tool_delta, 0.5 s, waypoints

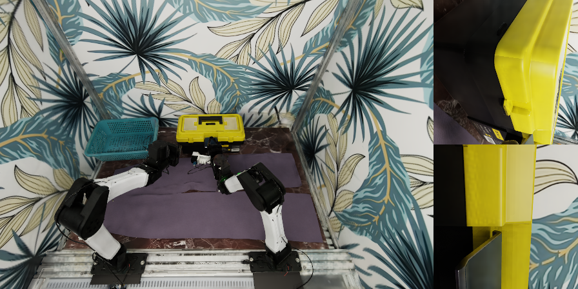R -15 734 604, -23 1 97, -2 -100 0, 72. L -171 723 573, 32 41 86, 15 -91 38, 0. Camera 891, 1 77 63, 100 -1 0

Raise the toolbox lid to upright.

R500520499498500500479 L502511500497501498500
